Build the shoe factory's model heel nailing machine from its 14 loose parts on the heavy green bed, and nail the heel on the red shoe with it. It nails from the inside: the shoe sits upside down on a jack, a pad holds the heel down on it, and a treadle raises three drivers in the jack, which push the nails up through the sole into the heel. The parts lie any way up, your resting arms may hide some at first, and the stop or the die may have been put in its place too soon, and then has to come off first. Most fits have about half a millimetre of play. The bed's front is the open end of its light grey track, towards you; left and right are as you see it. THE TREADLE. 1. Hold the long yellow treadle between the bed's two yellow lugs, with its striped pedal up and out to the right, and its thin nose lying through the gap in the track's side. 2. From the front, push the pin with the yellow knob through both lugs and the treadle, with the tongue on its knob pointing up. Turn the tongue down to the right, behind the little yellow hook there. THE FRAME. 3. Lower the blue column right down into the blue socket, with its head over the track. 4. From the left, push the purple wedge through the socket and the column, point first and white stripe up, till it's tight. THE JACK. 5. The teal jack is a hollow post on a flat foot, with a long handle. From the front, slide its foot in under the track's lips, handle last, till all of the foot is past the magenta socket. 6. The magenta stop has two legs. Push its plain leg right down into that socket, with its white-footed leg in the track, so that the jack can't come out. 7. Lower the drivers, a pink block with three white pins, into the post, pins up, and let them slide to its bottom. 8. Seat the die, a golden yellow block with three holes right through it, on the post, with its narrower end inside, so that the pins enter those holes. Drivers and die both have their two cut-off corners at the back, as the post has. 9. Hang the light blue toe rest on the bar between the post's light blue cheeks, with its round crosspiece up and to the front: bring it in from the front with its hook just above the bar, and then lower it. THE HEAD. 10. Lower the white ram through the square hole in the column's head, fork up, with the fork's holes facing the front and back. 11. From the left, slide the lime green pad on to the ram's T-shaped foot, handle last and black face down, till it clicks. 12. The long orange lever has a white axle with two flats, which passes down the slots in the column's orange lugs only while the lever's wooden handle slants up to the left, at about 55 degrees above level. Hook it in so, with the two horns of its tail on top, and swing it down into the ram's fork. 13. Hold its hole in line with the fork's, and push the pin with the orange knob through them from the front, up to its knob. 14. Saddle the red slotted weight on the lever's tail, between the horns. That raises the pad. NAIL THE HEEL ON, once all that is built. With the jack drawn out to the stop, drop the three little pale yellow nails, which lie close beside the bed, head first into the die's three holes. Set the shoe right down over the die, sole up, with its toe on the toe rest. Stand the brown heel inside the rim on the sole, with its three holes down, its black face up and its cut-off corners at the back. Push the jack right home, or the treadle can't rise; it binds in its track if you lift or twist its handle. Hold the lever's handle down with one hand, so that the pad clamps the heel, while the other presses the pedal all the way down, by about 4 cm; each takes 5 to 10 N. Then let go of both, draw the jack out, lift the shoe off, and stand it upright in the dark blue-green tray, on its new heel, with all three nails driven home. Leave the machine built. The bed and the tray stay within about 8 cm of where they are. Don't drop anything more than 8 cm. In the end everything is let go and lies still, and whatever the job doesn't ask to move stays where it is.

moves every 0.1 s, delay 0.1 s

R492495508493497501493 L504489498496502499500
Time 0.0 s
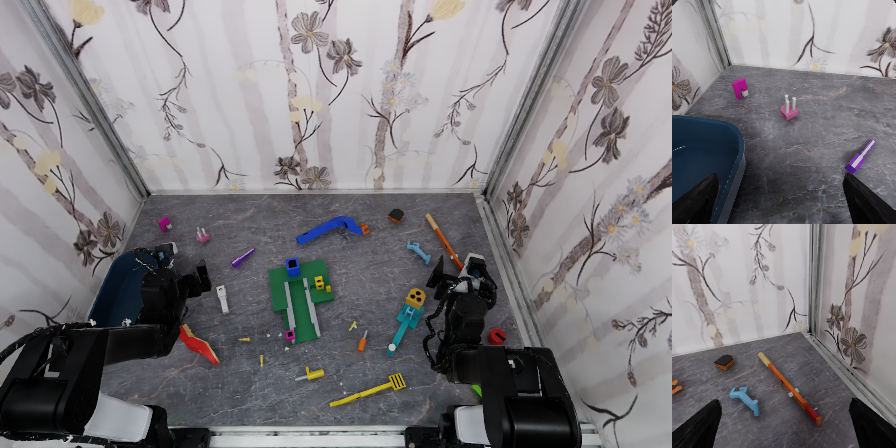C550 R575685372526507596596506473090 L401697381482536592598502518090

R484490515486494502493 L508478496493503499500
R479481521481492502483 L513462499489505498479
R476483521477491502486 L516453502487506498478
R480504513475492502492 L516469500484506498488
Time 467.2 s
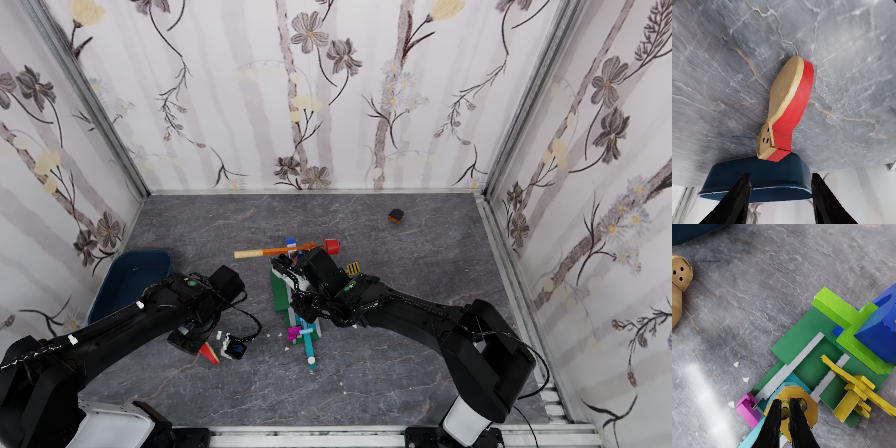C550 R477694356445574539555497584005 L418702338462591516461500408042

R504517496498500498496
R504516496498500497496
R504514497498500497496
R504514497497500497496
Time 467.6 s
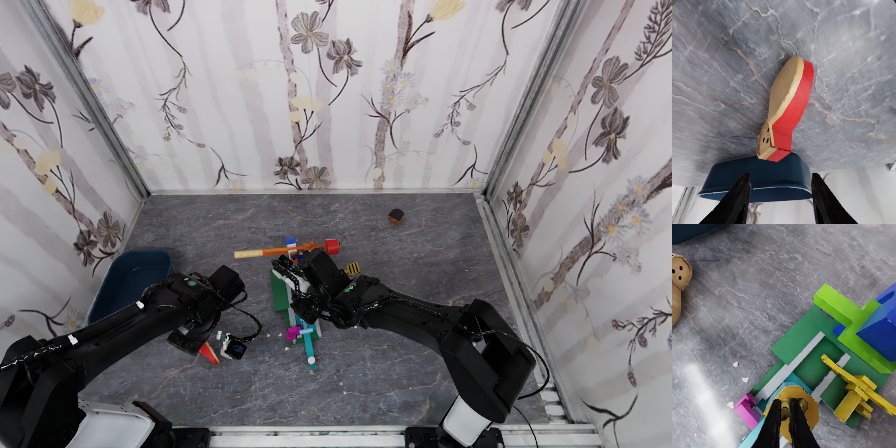C550 R477695356445574539555497584005 L418702338462591516461500408042

R504514496497500497496
R504514496497500497496
R503512497498500498496
R502509498
R502506499
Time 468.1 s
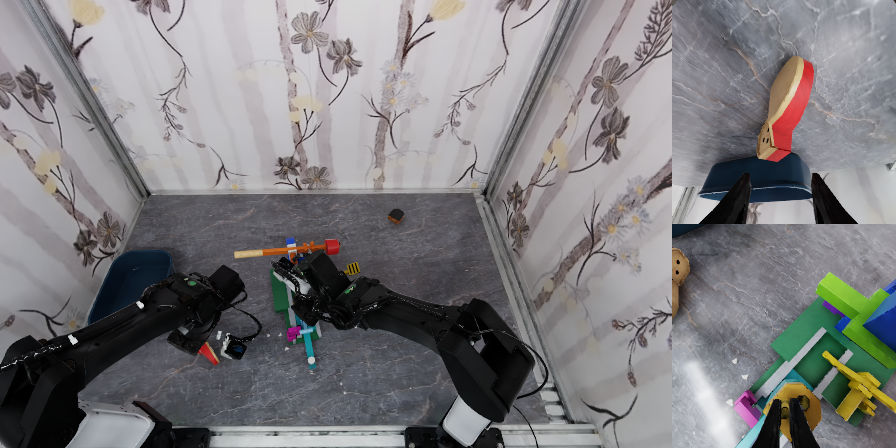C550 R478696355446575538555497584005 L418702338462591516461500408042

R502506498
R502506498
R502506498
R502506498
R503506498
R503506498
R503506498
R503506498
R502502499
R501498500500500500496
R503496500499500499496
R505494499498500497496
R505494499498500497496
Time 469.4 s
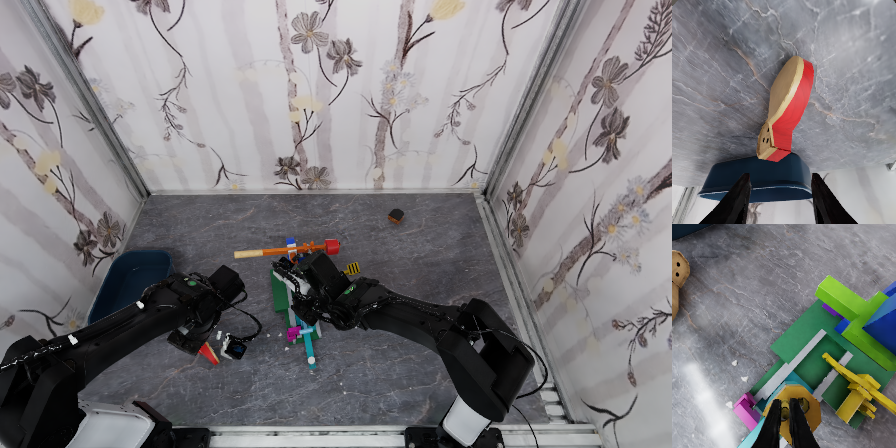C550 R477696355445574539555497584005 L418702338462591516461500408042

R504494498498500498496
R502494499
R502494499
R502494499
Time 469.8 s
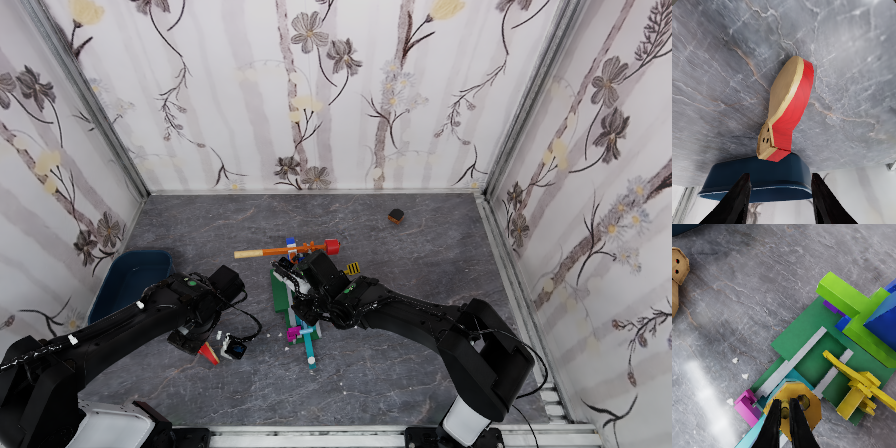C550 R478696355446575538555497584005 L418702338462591516461500408042

R502494499
R502494499
R501494500
R498491503
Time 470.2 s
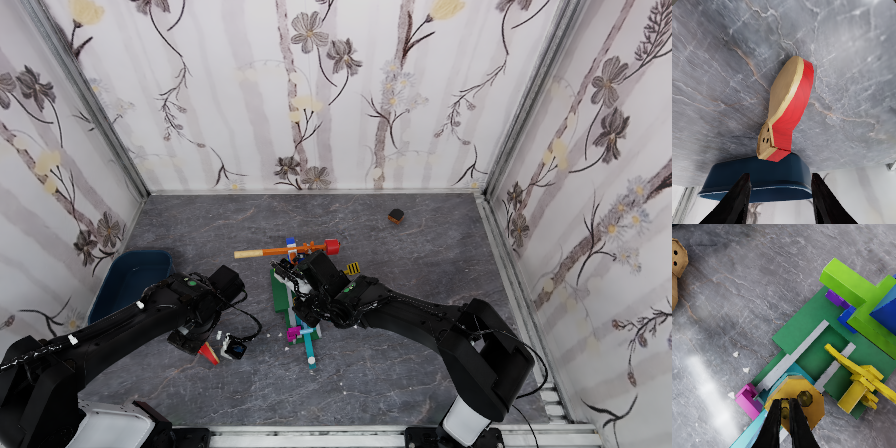C550 R479697354448578536555498584005 L418702338462591516461500408042

R498491503
R497491503
R497491504502500502496
R497491503502500502496
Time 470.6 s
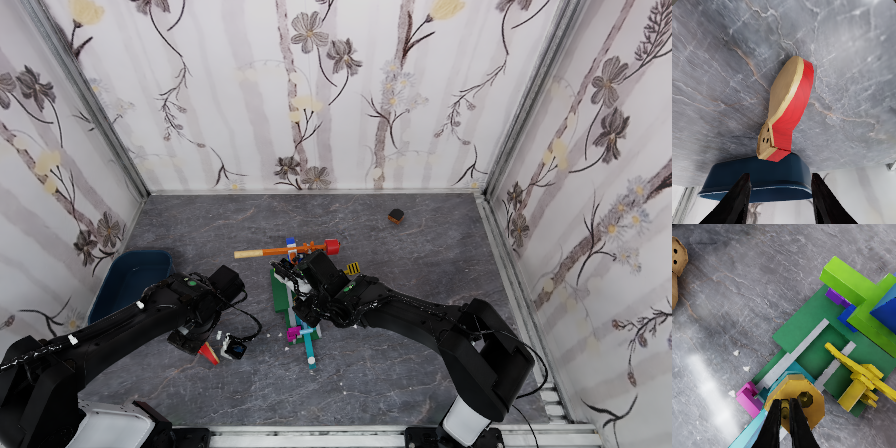C550 R479697354448578536555498584005 L418702338462591516461500408042

R497492503502500502496
R498494502
R498495502
R498495502
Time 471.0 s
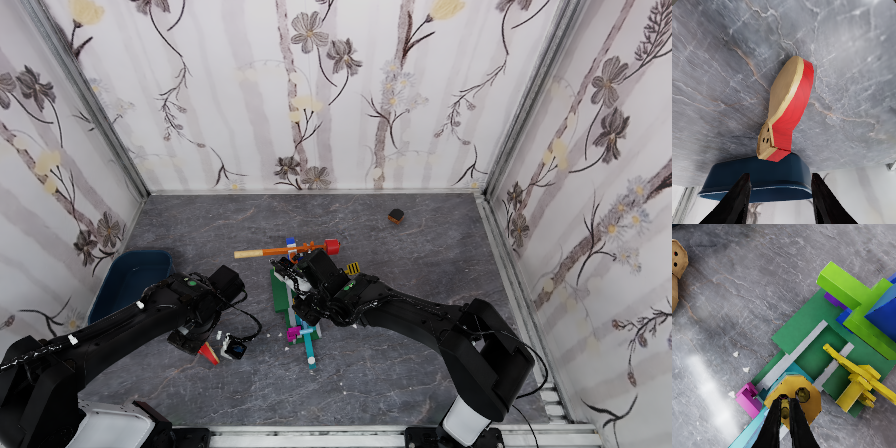C550 R479696354448578536555498584005 L418702338462591516461500408042

R498495502
R498495502
R498496502
R498497502
R498497502
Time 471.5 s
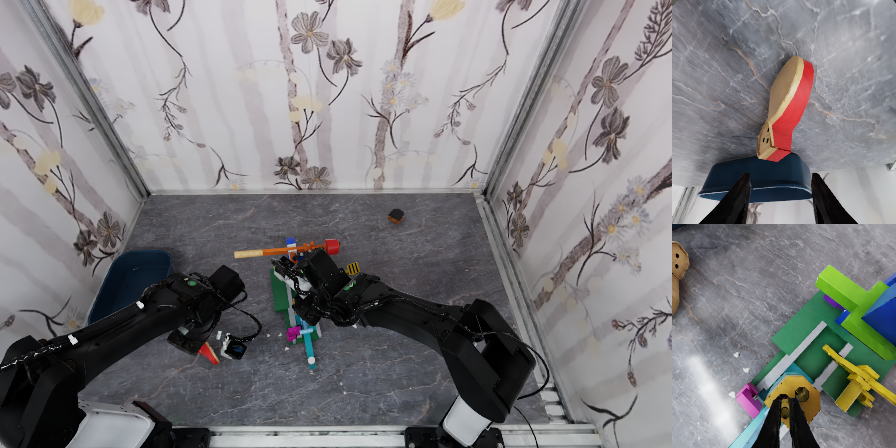C550 R479696354448577536555498584005 L418702338462591516461500408042

R498498501
R498498501
R498498501
hold
hold
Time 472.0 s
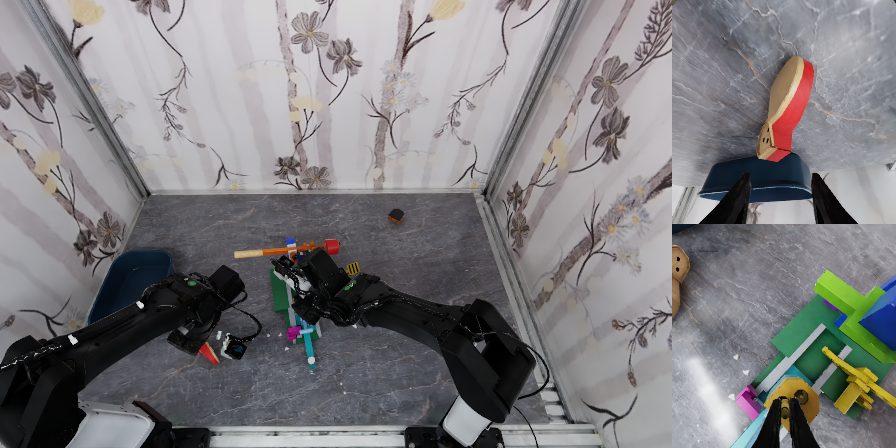C550 R478695355447577537555498584005 L418702338462591516461500408042

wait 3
R501501500
R501502501
R501502501
R501503501
R501504501
R501504501
R501505500
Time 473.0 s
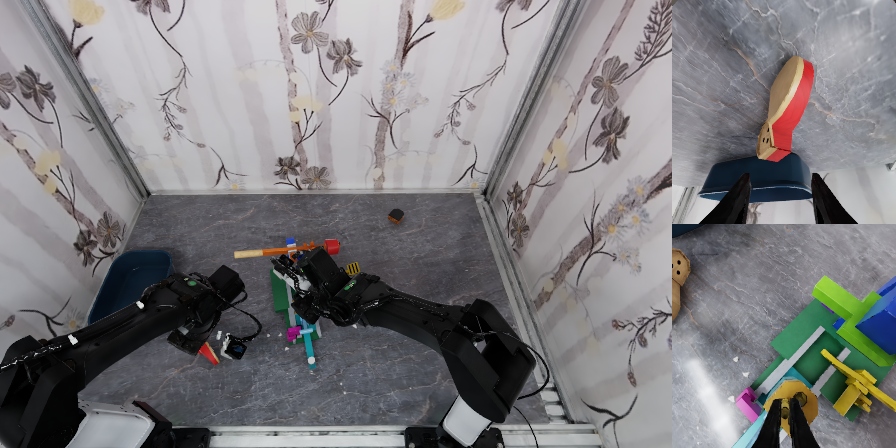C550 R478695355447576537555497584005 L418702338462591516461500408042

R502506500
R502507500
R502508499
R502509499
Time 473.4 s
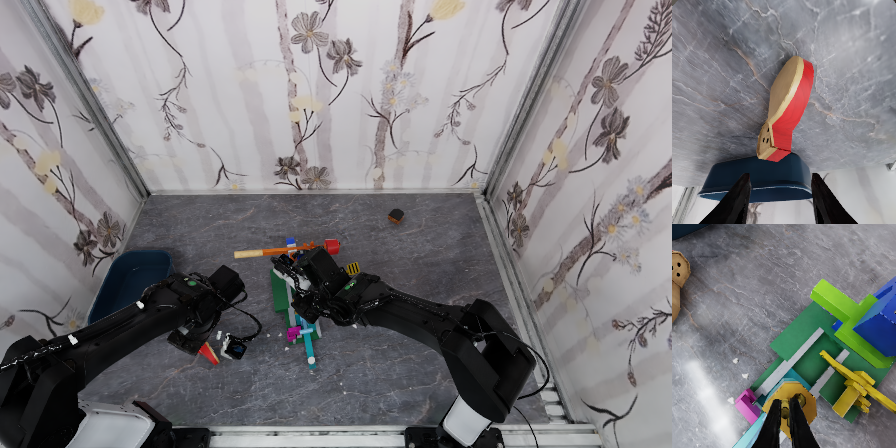C550 R478694356446576538555497583005 L418702338462591516461500408042

R502509498
R502511498
R503512497
R503513497
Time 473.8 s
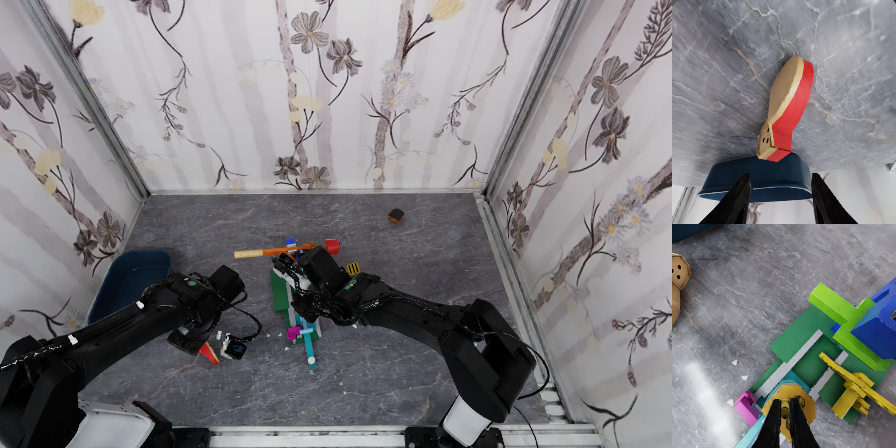C550 R478694356446575538555497583005 L418702338462591516461500408042

R503515497
R504516497
R504518496
R505519496498500497496
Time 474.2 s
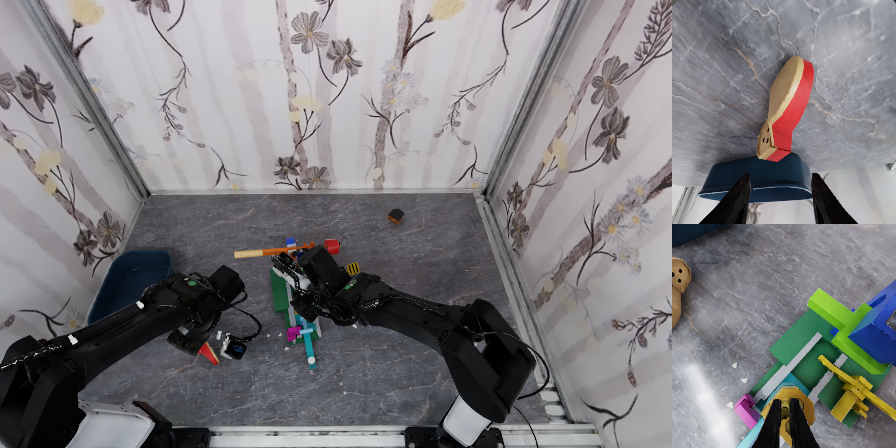C550 R477694356445574539555497583005 L418702338462591516461500408042

R505519495498500497496
R505518496498500497496
R505516496498500497496
R504516496498500497496
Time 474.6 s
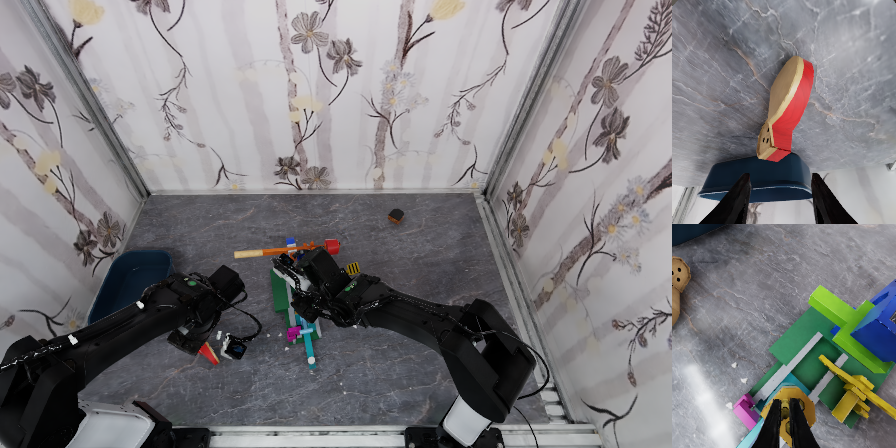C550 R477694356445574539555497583005 L418702338462591516461500408042

R505516496497500497496
R504514496497500497496
R502510498498500498496
R502508498
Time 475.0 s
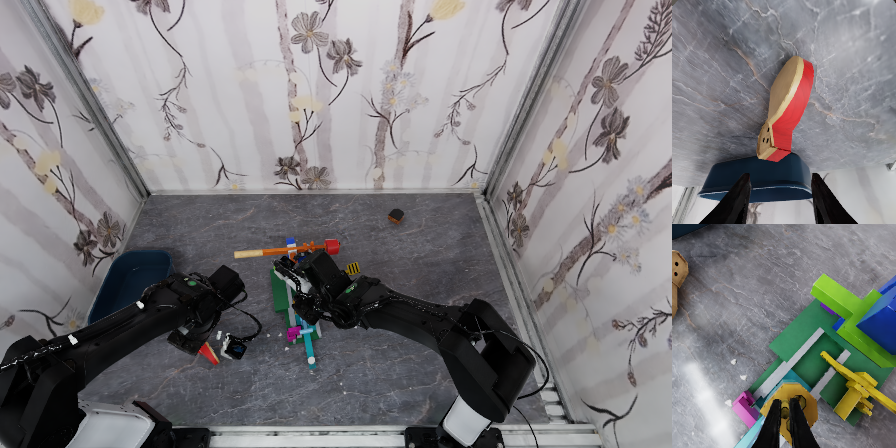C550 R478696356446575539555497583005 L418702338462591516461500408042

R502507498
R502507498
R502506498
R502506498
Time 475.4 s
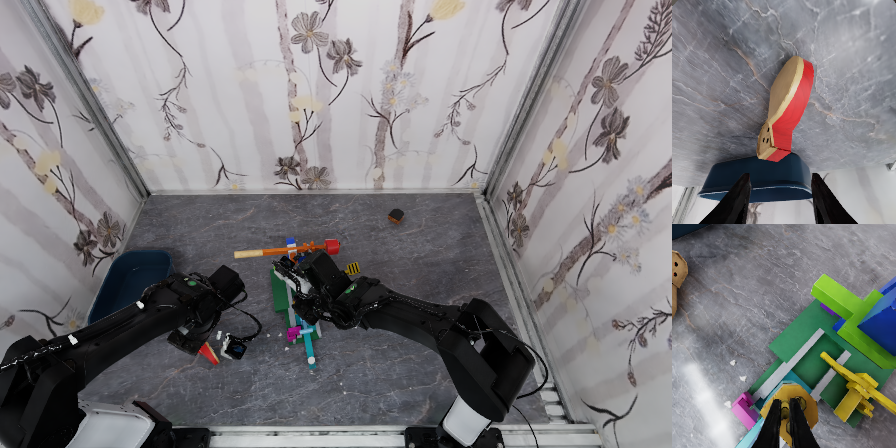C550 R478696356445574539555497583005 L418702338462591516461500408042

R503506498
R502506498
R502506498
R502506498
R501502499499500499496
R501497500500500500496
R502496498499500498496
R504494495498499497496
R504494495498499497496
R504494496498500497496
R503494496
